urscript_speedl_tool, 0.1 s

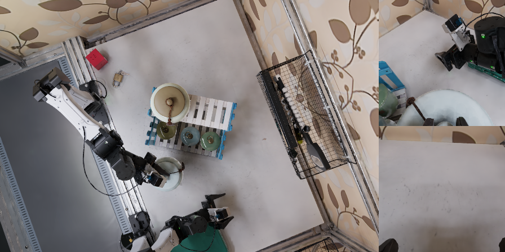R 153 1211 -267, 88 39 27, 32 -7 -95, 90. L -86 1021 -124, 77 49 -42, -49 3 -87, 19. Camera 1296, 0 100 5, 100 0 0

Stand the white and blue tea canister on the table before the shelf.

speedl(in_tool([0.000, 0.000, 0.000, 0.00, 0.00, 0.00]), a=5) # right
rq_move(0) # right
speedl(in_tool([-0.125, 0.049, -0.011, -0.19, 0.03, 0.05]), a=5) # left
rq_move(255) # left
